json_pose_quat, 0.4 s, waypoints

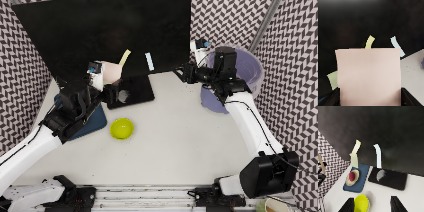R 392 -126 345, 57 76 -31, 58 -64 -50, 45. L 352 128 330, 93 -31 -21, -32 -95 -3, 74. Camera -114 -46 861, 55 -1 -84, 0 -100 1
{"right": {"position": [0.392, -0.126, 0.345], "rotation": [0.397, -0.794, -0.149, -0.435], "gripper": 0.045}, "left": {"position": [0.352, 0.128, 0.330], "rotation": [0.092, 0.766, -0.137, 0.621], "gripper": 0.074}}

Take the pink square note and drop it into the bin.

{"right": {"position": [0.367, -0.067, 0.358], "rotation": [0.482, -0.740, -0.182, -0.432]}, "left": {"position": [0.345, 0.123, 0.332], "rotation": [0.113, 0.758, -0.142, 0.627], "gripper": 0.064}}
